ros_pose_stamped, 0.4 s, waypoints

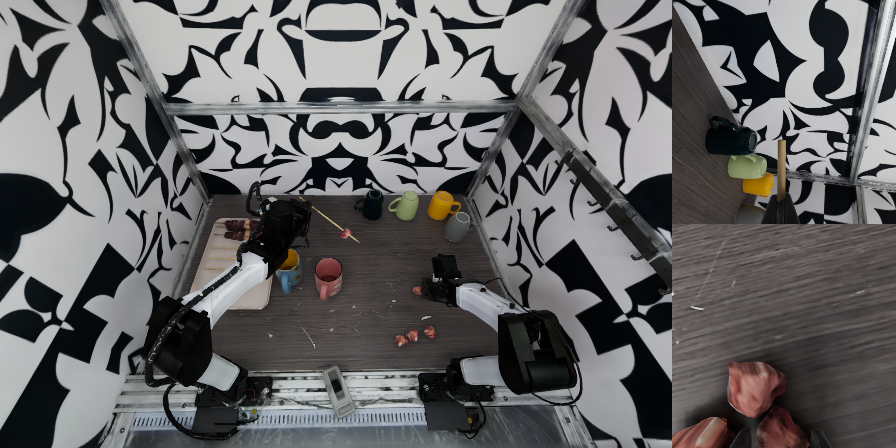R 281 -302 23, 41 -9 -91, -20 -98 1, 35. L 445 106 280, 91 -33 -26, 21 -18 96, 3. Camera -128 41 909, 62 -2 -78, -2 -100 1
right_pose: {position: {x: 0.2808, y: -0.3024, z: 0.0226}, orientation: {x: 0.972, y: -0.099, z: 0.212, w: 0.025}}
right_gripper: {position: 0.0347}
left_pose: {position: {x: 0.4454, y: 0.1061, z: 0.2796}, orientation: {x: 0.671, y: 0.423, z: 0.374, w: 0.481}}
left_gripper: {position: 0.0028}

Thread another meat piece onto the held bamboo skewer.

right_pose: {position: {x: 0.2769, y: -0.3022, z: 0.0159}, orientation: {x: 0.973, y: -0.094, z: 0.208, w: 0.024}}
right_gripper: {position: 0.0255}
left_pose: {position: {x: 0.4454, y: 0.1061, z: 0.2796}, orientation: {x: 0.671, y: 0.423, z: 0.375, w: 0.480}}
left_gripper: {position: 0.0000}
